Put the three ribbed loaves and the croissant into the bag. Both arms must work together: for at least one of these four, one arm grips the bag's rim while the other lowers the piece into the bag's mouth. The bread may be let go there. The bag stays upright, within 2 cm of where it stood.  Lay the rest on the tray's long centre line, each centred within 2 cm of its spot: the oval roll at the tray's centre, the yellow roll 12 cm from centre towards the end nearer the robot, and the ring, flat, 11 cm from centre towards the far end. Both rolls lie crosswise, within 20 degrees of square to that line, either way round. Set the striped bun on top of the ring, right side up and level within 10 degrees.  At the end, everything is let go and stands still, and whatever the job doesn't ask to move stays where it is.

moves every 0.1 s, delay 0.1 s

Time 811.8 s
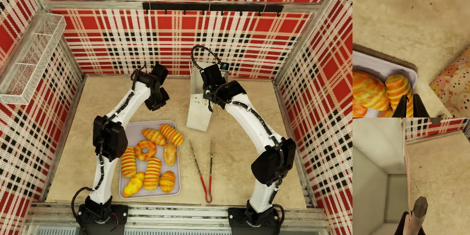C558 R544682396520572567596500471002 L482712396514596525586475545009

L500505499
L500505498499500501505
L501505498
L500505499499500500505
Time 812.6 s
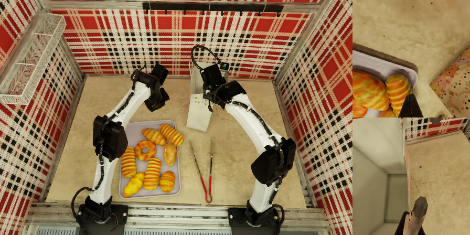C558 R544682396520572567596500471002 L481713396514596524586476545000

hold
hold
L498502495497497500540
L495502489494493500540
L490504480490488500540
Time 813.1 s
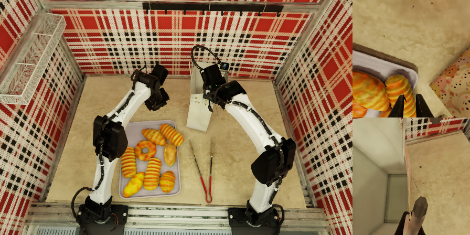C558 R544682396520572567596500471002 L481713396514596524585476547039

L487505471486485500539
L485504465483483500532
L484498463484481499513
L483495464484480499500
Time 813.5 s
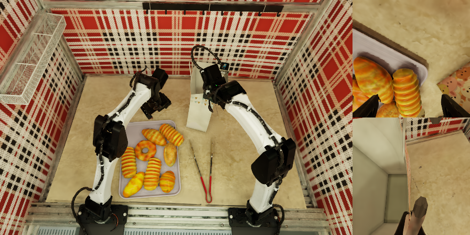C558 R544682396520572567596500471002 L479718388510599512578485561079

L481493463484479499500
L482492467485479498506
L484493469486481498506
L488491476490486499500
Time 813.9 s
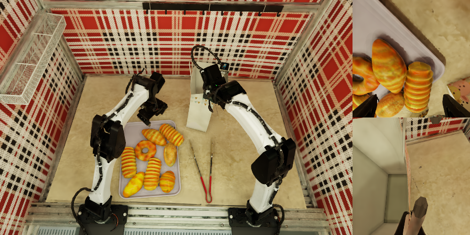C558 R544682396520572567596500471002 L474720381509600500565494576084

L492494481491488499500
L494496484492489499500
L493498485492490499500
L493497487493492500500
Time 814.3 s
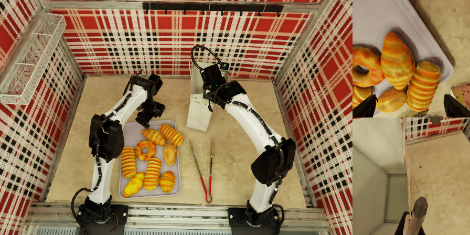C558 R544682396520572567596500471002 L473721378510599495557499582084

L494498489494494500505
L495499490494494500505
L495502490493494500500
L495505490492494500500
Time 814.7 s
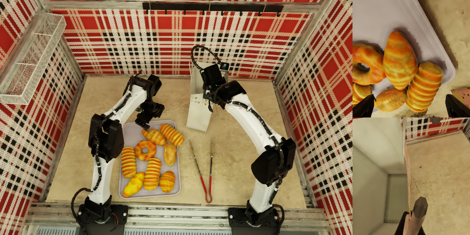C558 R544682396520572567596500471002 L473722378511599494553500585088

L494505490493495500500
L495505490493496501500
L495505491493497501500
L496503492494498501500
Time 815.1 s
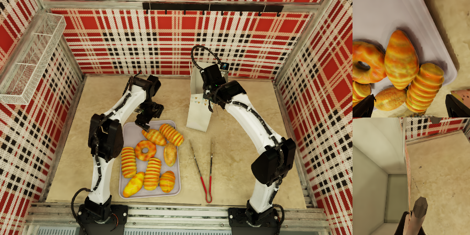C558 R544682396520572567596500471002 L473722377511599493551501586088

L496503492494498501500
L495502493495498501500
L496501493496499501500
L497500495497499501500
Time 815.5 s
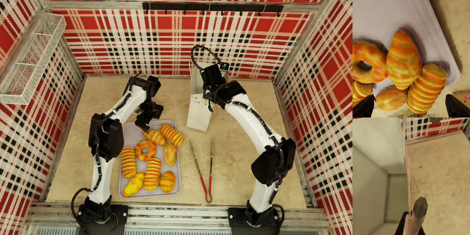C558 R544682396520572567596500471002 L472723376511599490550503587088

L498500497
hold
hold
hold
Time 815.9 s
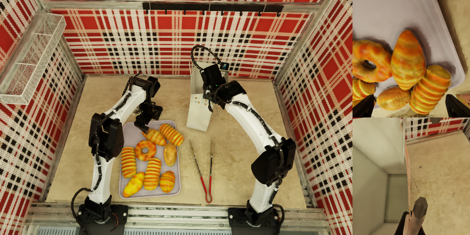C558 R544682396520572567596500471002 L472723375510599487549506587089

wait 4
L499512492497502501500
L499522485495504502500
L499523484495504502500
L501524490497504501500
L503522498500504499500
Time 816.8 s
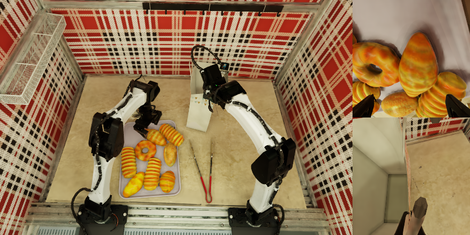C558 R544682396520572567596500471002 L470729371508598482549512586089

L503523500501504499500
L503523499501504500500
L504518499501503500500
L504515500501503500500
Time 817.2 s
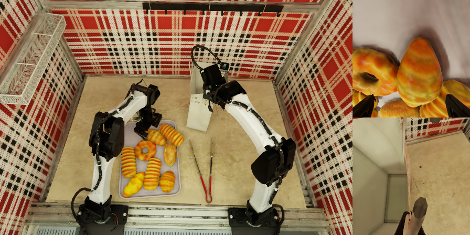C558 R544682396520572567596500471002 L470734371508598482550512586089

L503514500
L502515499
L502516497
L502516497
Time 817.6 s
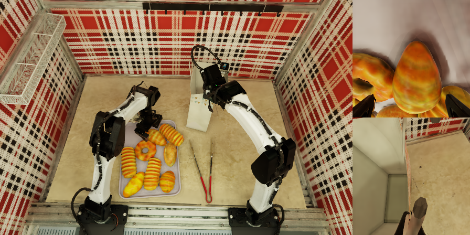C558 R544682396520572567596500471002 L470736371508598482550511586089

L502514497500503500500
L502511498500503500495
L502508498500503500495
L503507497500503500490
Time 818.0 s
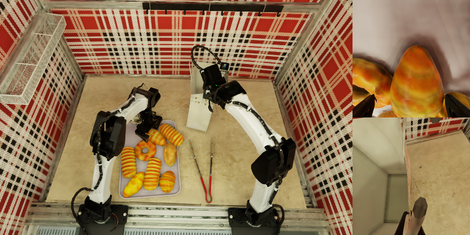C558 R544682396520572567596500471002 L470739371508598482550511586084

L502506497499503500490
L502506497499503500490
L501505497499502500490
L501503497500502500490
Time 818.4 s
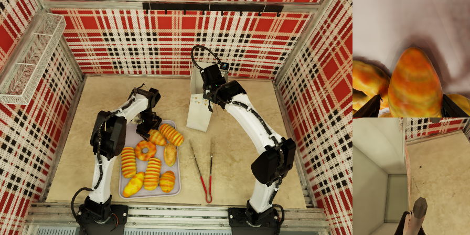C558 R544682396520572567596500471002 L470740372508598482551511585069

L501502497499501500490
L501500498500501500490
L501498499500500500490
L500499499500500500490
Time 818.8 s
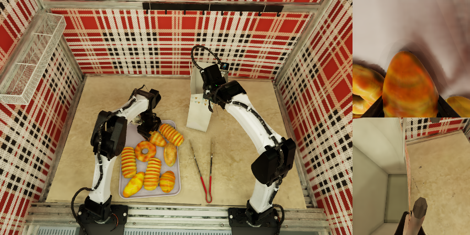C558 R544682396520572567596500471002 L471741371508598482552512584055

L500499499500500500490
L500499499500500500495
L500498500500500500495
L500498500500500500495
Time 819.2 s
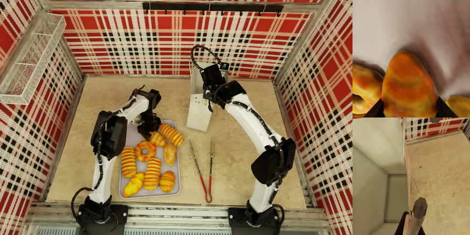C558 R544682396520572567596500471002 L471741371508598482552512584054

L500498500500500500505
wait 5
L501483501
L501468502502501500500
L506451506508505498500
L509440508514510497500
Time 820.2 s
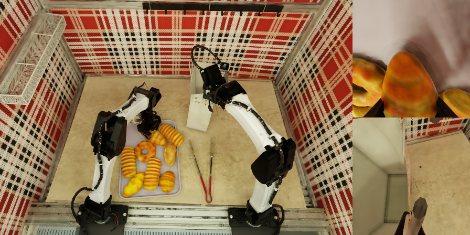C558 R544682396520572567596500471002 L471736372508598482553511584054

L513434510519513495500
L514433514523515495500
L513439517525515495500
L513445519525515496500
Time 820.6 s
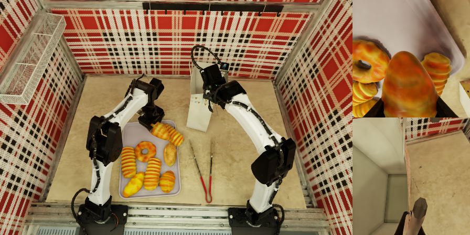C558 R544682396520572567596500471002 L476720373512599496563496577054

L514448522526515496500
L516446525527515495500
L517443527529515494500
L518440529530515493500
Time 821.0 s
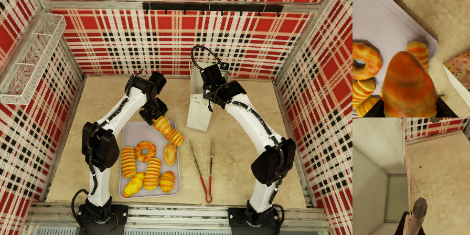C558 R544682396520572567596500471002 L481706376517598513575479563054

L519438530532515492500
L521437532532516492500
L522436532532516491500
L523434533533516491500
